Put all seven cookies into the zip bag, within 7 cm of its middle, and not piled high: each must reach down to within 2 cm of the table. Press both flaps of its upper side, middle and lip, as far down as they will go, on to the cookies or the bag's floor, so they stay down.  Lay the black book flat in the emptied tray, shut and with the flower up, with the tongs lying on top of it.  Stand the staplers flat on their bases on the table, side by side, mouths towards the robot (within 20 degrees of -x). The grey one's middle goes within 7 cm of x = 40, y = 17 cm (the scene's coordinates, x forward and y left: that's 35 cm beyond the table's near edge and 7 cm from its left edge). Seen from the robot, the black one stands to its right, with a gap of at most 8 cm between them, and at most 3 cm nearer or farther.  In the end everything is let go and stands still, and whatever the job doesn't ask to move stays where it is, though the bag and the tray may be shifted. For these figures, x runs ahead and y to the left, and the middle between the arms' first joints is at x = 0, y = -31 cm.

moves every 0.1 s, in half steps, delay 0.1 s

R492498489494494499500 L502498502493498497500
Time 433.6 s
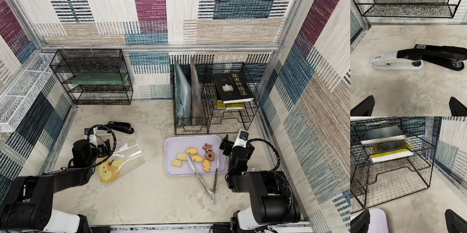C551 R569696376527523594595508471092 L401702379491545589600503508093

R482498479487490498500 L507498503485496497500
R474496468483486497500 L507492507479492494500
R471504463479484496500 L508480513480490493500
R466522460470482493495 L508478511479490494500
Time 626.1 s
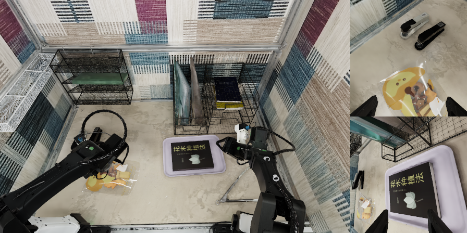C551 R546689361451563560575566492050 L412680344448572546568502573085

R539558393441546456500
R545558390441548456500
R549552391443550454500
R553544392446550451506
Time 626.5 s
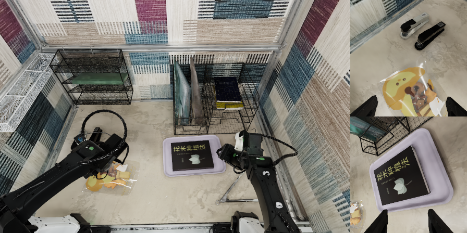C551 R547690348471579554581550469050 L412680344448572546568502573085

R555534394448550449506
R560522397452550448505
R564514396455552445500
R566510398457550445500
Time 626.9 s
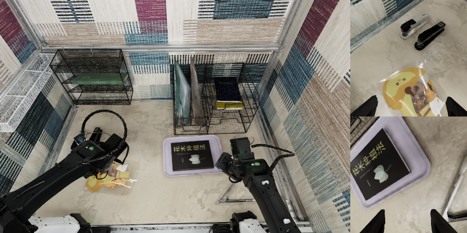C551 R547691336492590542581531450057 L412680344448572546568502573085

R567508404461548444500
R568506420466542449500
R563518444473532456500
R558526465481524463500
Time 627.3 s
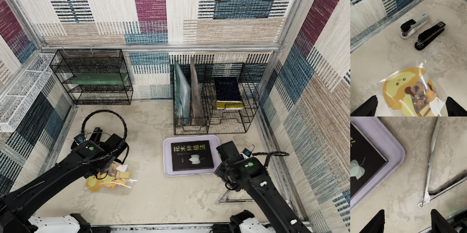C551 R549692325510595530574513434057 L412680344448572546568502573085

R549530477486514468500
R545534479486510470500
R540536484487506472500
R539532489489504474500
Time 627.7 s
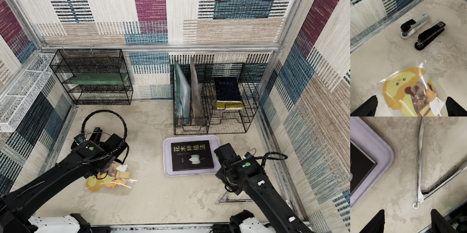C551 R550694324513595528572510431057 L412680344448572546568502573085

R537532489489502476500
R537532489489502476500
R537526489489502474500
R536520487489502474500
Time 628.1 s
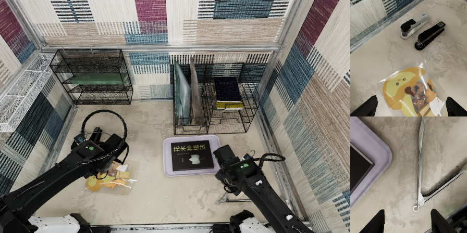C551 R550697325513595528572511431057 L412680344448572546568502573085

R538516487489502474500
R538516485489502474500
R539516482487502474500
R539516482487502474500
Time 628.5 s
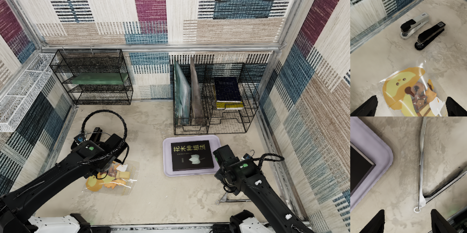C551 R551698325515595528572509431057 L412680344448572546568502573085

R536512483490502478500
R530506488492502481500
R523500492497502486500
R513498495498500490500
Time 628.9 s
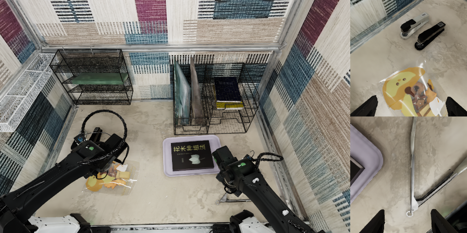C551 R554699324522595524571502430057 L412680344448572546568502573085

R508498499
hold
hold
hold
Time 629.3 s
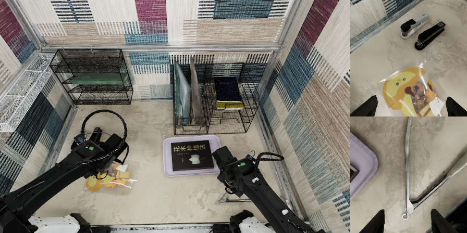C551 R555699323525594524571499430057 L412680344448572546568502573085

hold
R501530506497500507490
R506558509494502509490
R507584515490504514494
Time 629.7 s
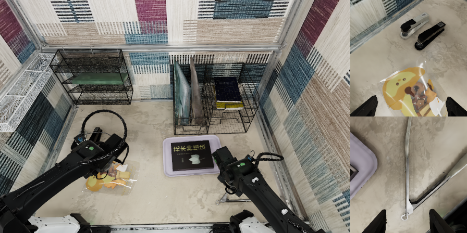C551 R557703323525594521570497429048 L412680344448572546568502573085

R496564521495500515500
R489562530501498516494
R491566536507496515494
R494562532507498513500
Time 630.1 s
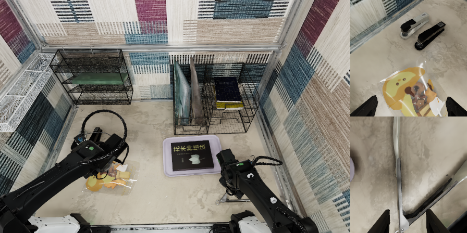C551 R559715323523596514569494428042 L412680344448572546568502573085

R493552530508498513495
R491540538512496512495
R492536534512496510490
R493534528508498509492
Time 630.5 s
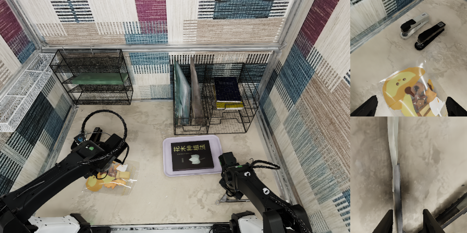C551 R560723325522597514569495428034 L412680344448572546568502573085

R490518524510498508500
R490508520508500509500
R489502516508500509500
R488504514505500507500
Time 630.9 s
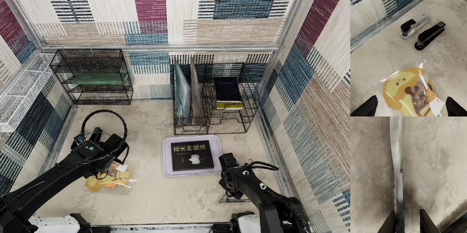C551 R560725326521597514570495429030 L412680344448572546568502573085

R488502514505500507470
R488502514506500509470
R491502508503500507489
R493502503501500506493
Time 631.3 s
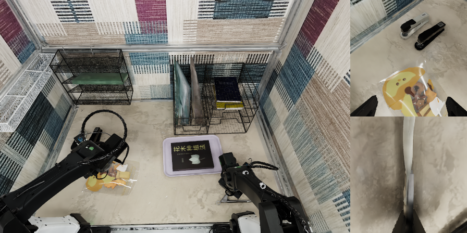C551 R560725327520597516570497429008 L412680344448572546568502573085

R494502501501500504493
R494502501501500504493
R496456501501502504493
R494412503501506504493
R470390526502510502493
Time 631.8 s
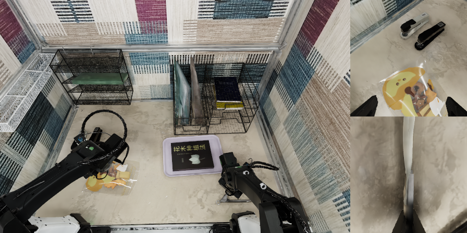C551 R558719329517597518569501428008 L412680344448572546568502573085

R451392544502512498493
R438434540493514495493
R445466533490516492493
R451480534492520491493
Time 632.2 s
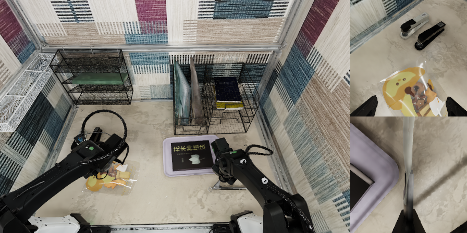C551 R547710338514597518569503427008 L412680344448572546568502573085

R474480523498516490493
R472476534502516489493
R467474541502514489493
R451474554502514489493
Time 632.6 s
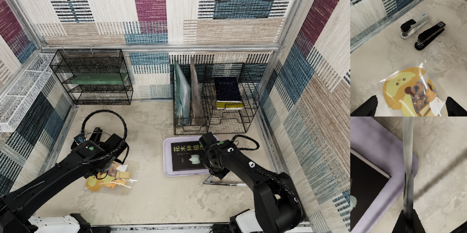C551 R539709343515598514565501424008 L412680344448572546568502573085

R469478540504512489493
R470476536504512489493
R469476538502512487493
R451474552502512487493
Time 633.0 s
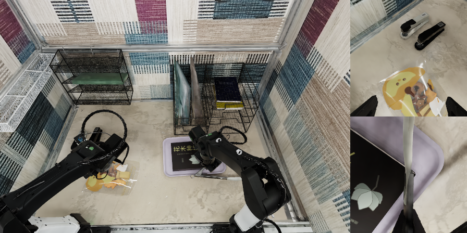C551 R531708350515598514562502422008 L412680344448572546568502573085

R469478538502508487493
R471478532502510487493
R471478532499510486493
R454476547500510488493
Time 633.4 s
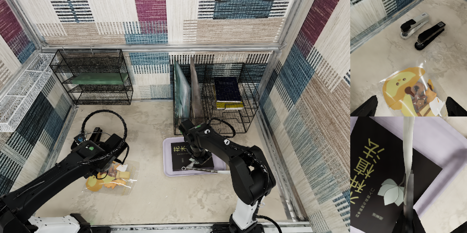C551 R521707359515598514559502420008 L412680344448572546568502573085

R470482534502508487493
R478482524499508486493
R483480517497508486493
R487480517499506486493
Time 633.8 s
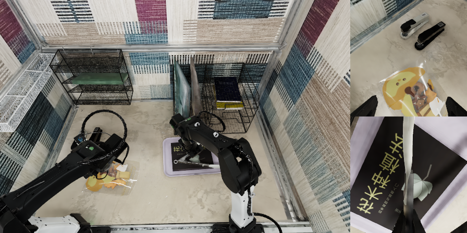C551 R513706366515598514557503418008 L412680344448572546568502573085

R485484517499506486493
R490484510499506486493
R489484516499506486493
R496484509499504486493
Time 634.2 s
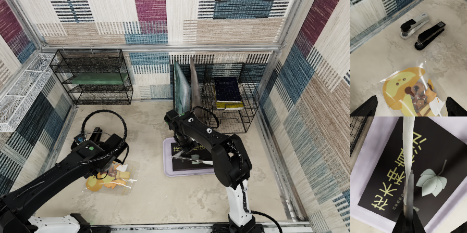C551 R509705369515598514556503417008 L412680344448572546568502573085

R504494501499504486493
R511502494499502486493
R513508493499502486493
R513512493499502486493
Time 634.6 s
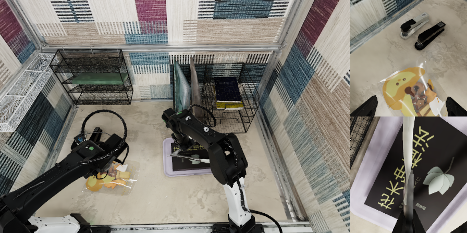C551 R508705371515598514555503417008 L412680344448572546568502573085

R513518493499502486493
R513520495499502486493
R513516495499500486493
R511510496501500486493
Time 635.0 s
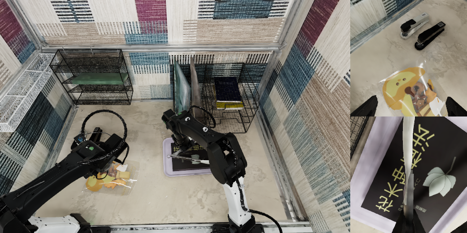C551 R508708371516598513555502416008 L412680344448572546568502573085

R513504495501500486493
R513502495501500486493
R513502493499500486493
R515502493499500486493
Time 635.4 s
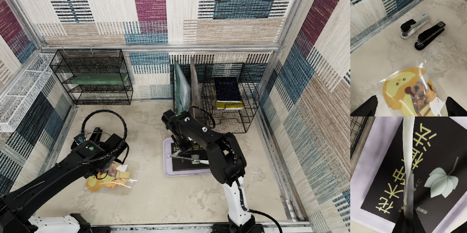C551 R508708371517598514555502416008 L412680344448572546568502573085

R513500493500502488493
R511498494499502492493
R509496496
R506496497
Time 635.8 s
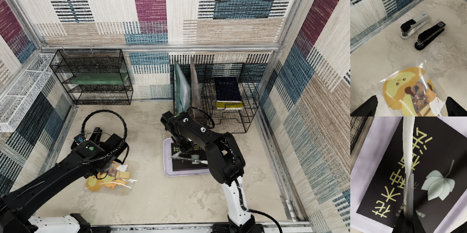C551 R509709370521597513555500416008 L412680344448572546568502573085

hold
hold
R498498502
R497498505
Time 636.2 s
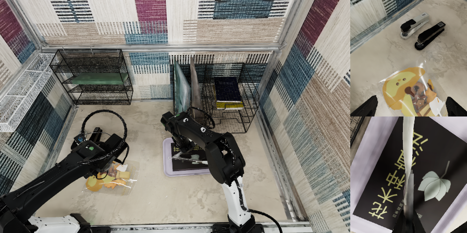C551 R510709370522597513554499416008 L412680344448572546568502573085

R497498505
R497498505
R498498502
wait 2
R502520510
R506540519
R504554522500502500493
R506560519
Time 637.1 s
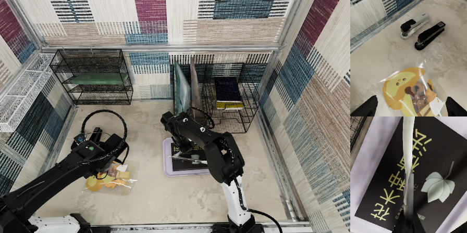C551 R509712372522597513554499416008 L412680344448572546568502573085

R506554509
R505546503
R502532502
R502522502
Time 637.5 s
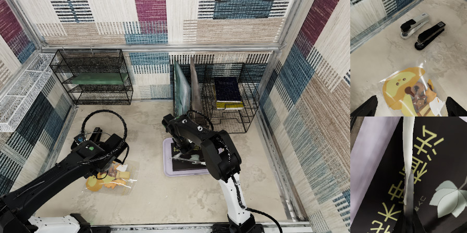C551 R510718373522597513553499415008 L412680344448572546568502573085

R504516499500498500525
R506514497500498500525
R507514495498498498519
R505508495
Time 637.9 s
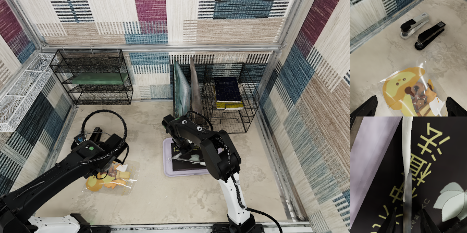C551 R510720373522597513553499415032 L412680344448572546568502573085

hold
hold
R502464498500500500506
R502424498500500500506
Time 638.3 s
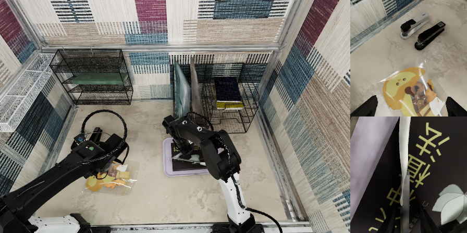C551 R510720373522597513553499416034 L412680344448572546568502573085

R506388487507500503522
R508362480516500507520
R517352460522500510534
R524352453527500511524
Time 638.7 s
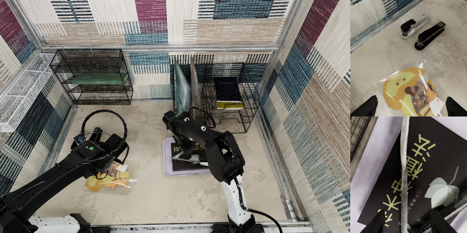C551 R511705372519597518553505416067 L412680344448572546568502573085

R521402459518500507512
R509448474509500502500
R502484487
R500498490
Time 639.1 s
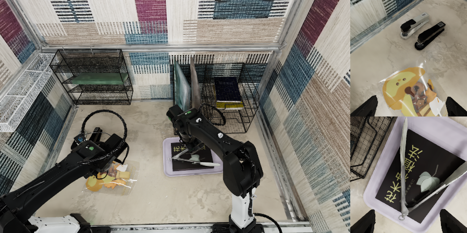C551 R513693368515596525553514417080 L412680344448572546568502573085

R498496490
R498496490
R499496492
R501496496
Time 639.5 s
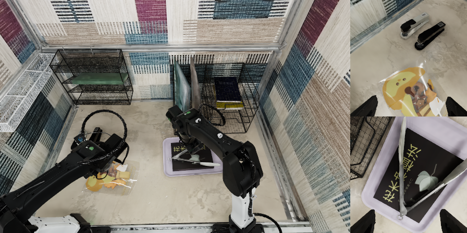C551 R513693367516596525554513417080 L412680344448572546568502573085

R502496498
R502496500
hold
hold
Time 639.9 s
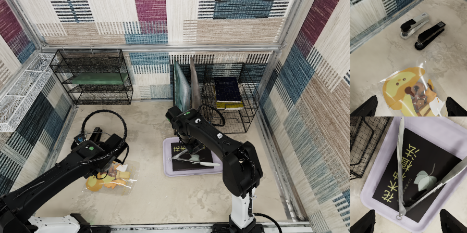C551 R513693367517596525553512416080 L412680344448572546568502573085

hold
hold
hold
hold
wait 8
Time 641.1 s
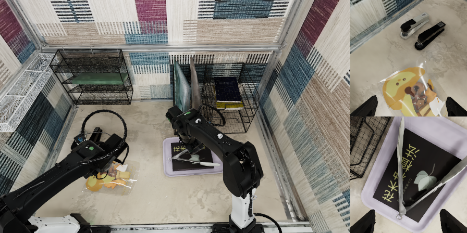C551 R513692367516595525553513416080 L412680344448572546568502573085

hold
hold
hold
hold
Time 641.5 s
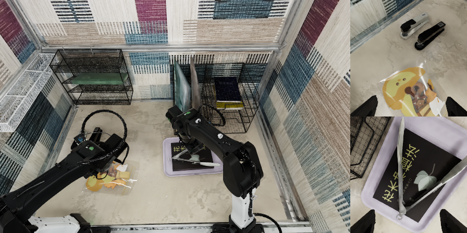C551 R513692367516595525553513416080 L412680344448572546568502573085

done
